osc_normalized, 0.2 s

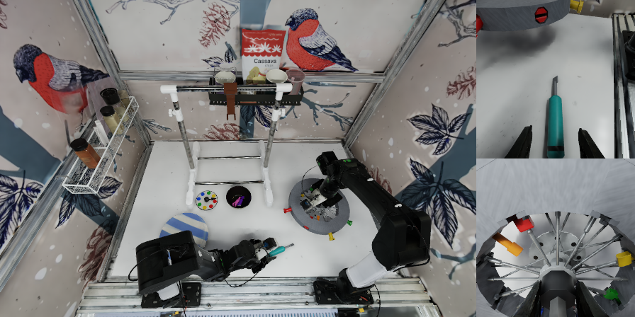R 298 -260 131, 2 1 -100, 86 52 2, 32. L 131 -52 57, 30 -83 -46, -94 -34 0, 43. Camera -93 87 894, 63 -2 -77, -1 -100 1

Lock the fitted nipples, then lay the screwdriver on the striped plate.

[-0.002, -0.002, 0.002, 0.001, -0.001, 0.007, 1.00, 0.014, -0.042, -0.023, 0.000, 0.000, 0.000, 0.13]
